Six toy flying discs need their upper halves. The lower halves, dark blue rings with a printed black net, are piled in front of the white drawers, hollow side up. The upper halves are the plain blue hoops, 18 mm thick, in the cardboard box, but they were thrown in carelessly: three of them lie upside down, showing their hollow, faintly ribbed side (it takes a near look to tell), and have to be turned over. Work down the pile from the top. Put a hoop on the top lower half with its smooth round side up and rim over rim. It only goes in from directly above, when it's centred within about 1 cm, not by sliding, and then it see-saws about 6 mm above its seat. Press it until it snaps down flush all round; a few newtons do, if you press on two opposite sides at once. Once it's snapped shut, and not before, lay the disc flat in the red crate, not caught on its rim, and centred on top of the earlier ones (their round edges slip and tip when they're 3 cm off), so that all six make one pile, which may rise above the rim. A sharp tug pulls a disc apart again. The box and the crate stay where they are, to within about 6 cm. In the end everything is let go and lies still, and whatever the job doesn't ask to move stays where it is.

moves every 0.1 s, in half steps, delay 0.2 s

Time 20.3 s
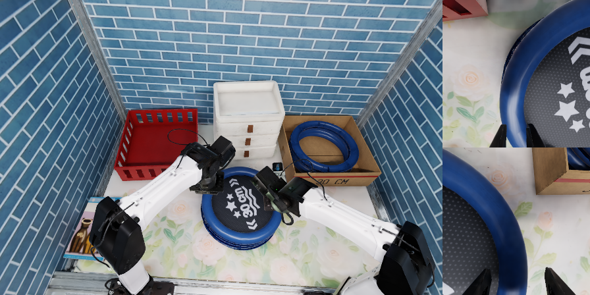C552 R559685340520589541598481493034 L495681344503599515600498493016

R486512467426500533500 L493528488474504502500
R486524473440498528500 L493530492478504501500
R487528481451498523500 L494532494482504501500
R487538485467496516500 L496538494488504501500
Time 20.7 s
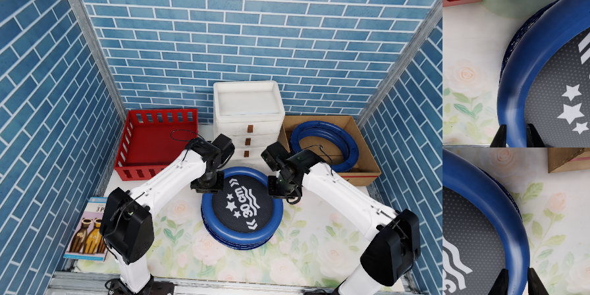C552 R559683341506599514599495490017 L495685344503600506600498493016

R486542493479496511500 L496540496492502501500
R486548493487494509500 L496548494494502500500
R490556495488494507500 L493556492492502501500
R493560492486494505500 L491558491492502501500
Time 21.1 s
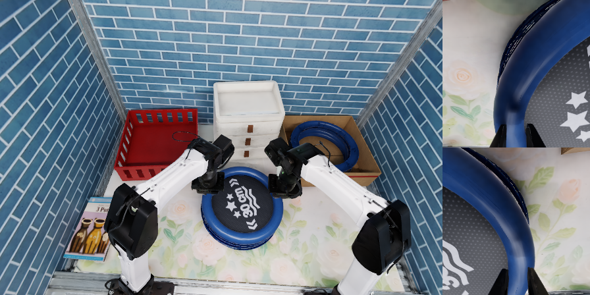C552 R559687341502600505599499490017 L496688345503600503600498493016

R493556492488496505500 L489556489490502503500
R499550482482496501500 L487550483488502505500
R500546476480496499500 L485544479484502507500
R502522476478496497500 L485528483490502507500
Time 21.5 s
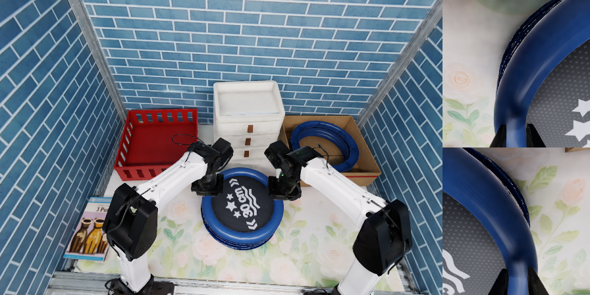C552 R559689341501600506600499490017 L495691345503600505600497493016

R504498474478496497500 L487510489494500504500
R518474493486496497540 L492496499512498499540
R531454510494498496540 L499480508528496494540
R561446544512502497523 L499472514547494487521
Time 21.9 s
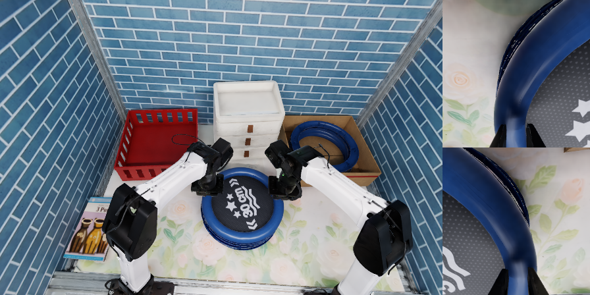C552 R559688341502600505600499490025 L495691345504600505600497493025

R587450568526506494500 L503460520563494482500
R620462582534508492500 L503468520567492480500
R633464600544508491500 L504478526567492480500
R639474605544508491500 L502498526559490482500
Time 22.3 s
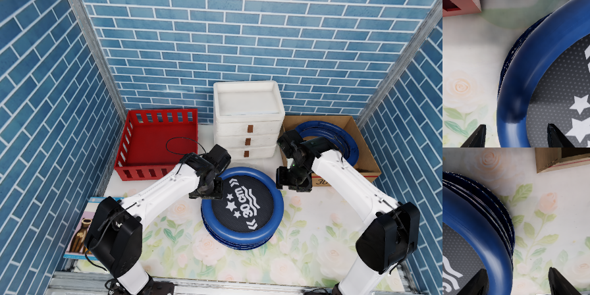C552 R570681348504599512599498484057 L495689344508597524599493493055

R639486607541506489500 L500508526555492482500
R637496609539506489500 L501516522547492485500
R638498611539504489500 L499518518541494487500
R640500613538504492500 L501518516531494490500
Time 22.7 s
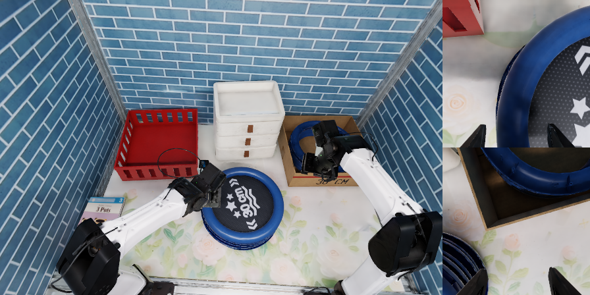C552 R597677363513594533596497471057 L494693343514586549599488492055

R640508615536504492500 L499518512524496492500
R634518612530502492500 L497514510516496495500
R623514610530500494500 L492522501508498499500
R601506600528498496500 L488522495502498502460
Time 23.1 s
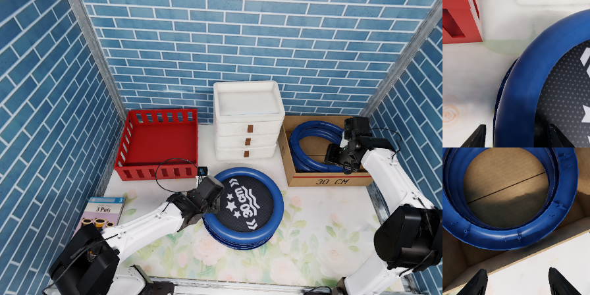C552 R622678375522587545592497460057 L494696345517579559598485491055

R582504585522496499500 L485524491498498504460
R552506565514494499500 L481524487495500508462
R529508550508490501500 L479524485495500508463
R508510536506490502500 L479522485495500508463
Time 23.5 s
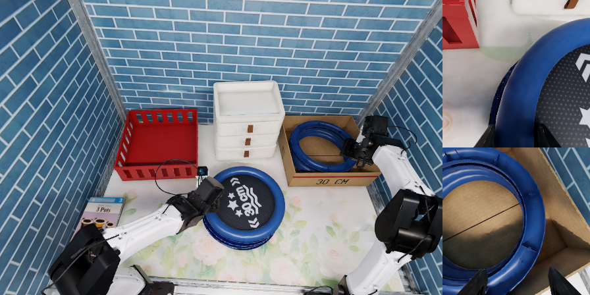C552 R639679385528581551589498454057 L495696346519577561598483491037

R502508528504490504500 L477520485493500509463
R498508524504490504500 L477516483493500511490
R498508524504490504500 L477514481493500511490
R497510522504490504500 L477502479491500511490
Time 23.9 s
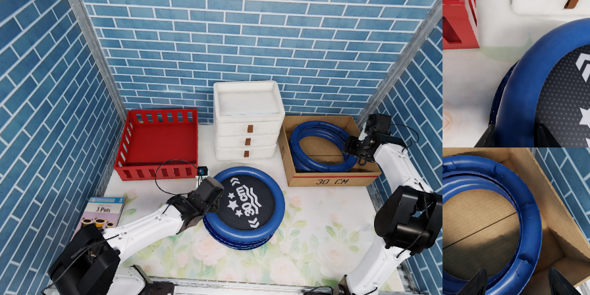C552 R640680387528581552589498455057 L495696346519577561598483491037

R497508522504490504500 L475490482491500511490
R499508518502492502500 L477476483493500511490
R499504512 L479468487495500508490
R499500508 L486466493498500504490
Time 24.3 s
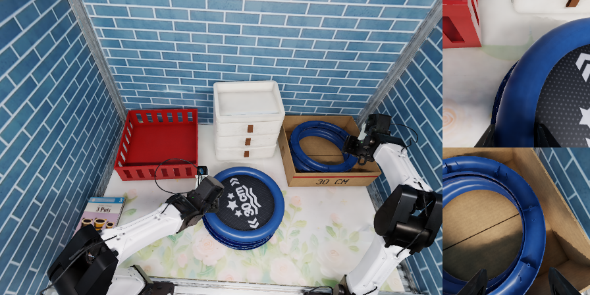C552 R640681389526581553591499458057 L495695345517578560598484492037

R500498504 L492466499
L496472500
L496476502506500498490
L498478504508500497490
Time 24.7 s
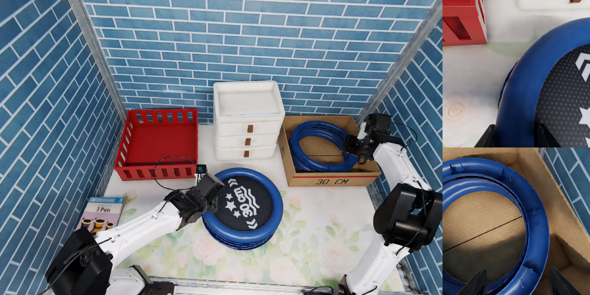C552 R640680390524580555592500460057 L493692343514581557599488493037

L498478506508500495490
L498478506508500495490
L498478506508500495490
L500482506508500495490
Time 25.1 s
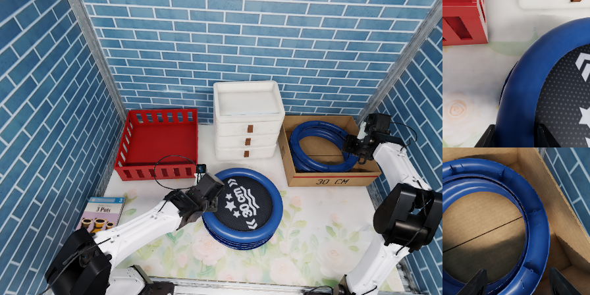C552 R640681390524580555592500460057 L493691343514581557599488492036

L500488506506500498490
L502494506
L502498506
L502498504
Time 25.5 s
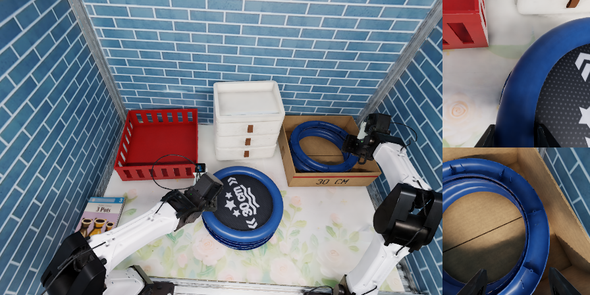C552 R640681390524580555592500460057 L493689343515580558599487492036

L504498504
L502500502
L502500502
hold
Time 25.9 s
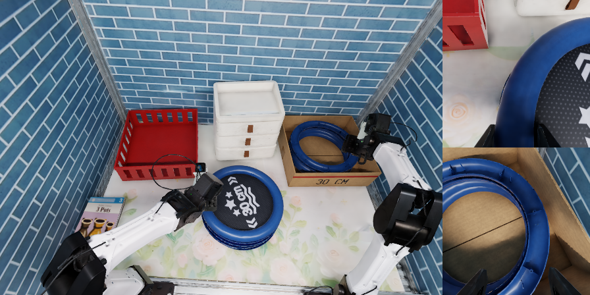C552 R640681390524580555592500460057 L493689344516579559599487492036

hold
hold
R485502485496500502460 L500504502
R472504472490500503460 L502506502500500498490
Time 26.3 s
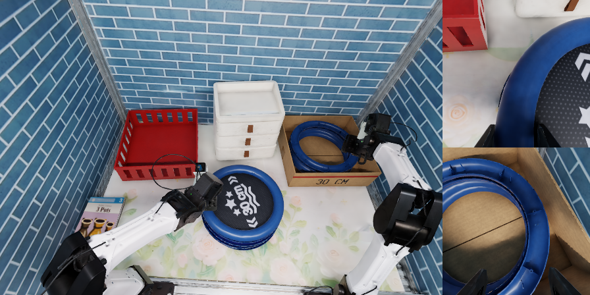C552 R640681390524580555592500460057 L493689344516579559599486492036

R438504446482498505477 L504512504
R409502424476496508500 L506518504
R373492398470492508500 L504530502
R356476387470490508500 L504540500
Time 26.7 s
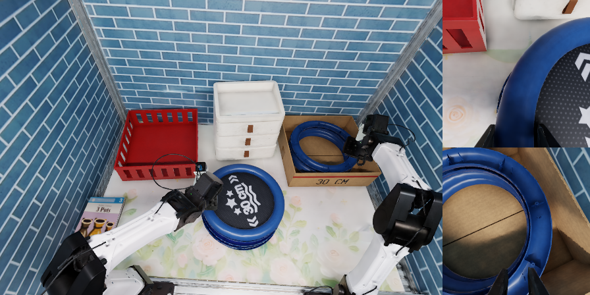C552 R636683387522584550592500460017 L494688345517578560599485491036

R354474377468492506500 L502542498
R355480373466494506500 L502538498
R359492369462494506500 L502528498498500502522
R365496367460494507500 L502522498498500502522
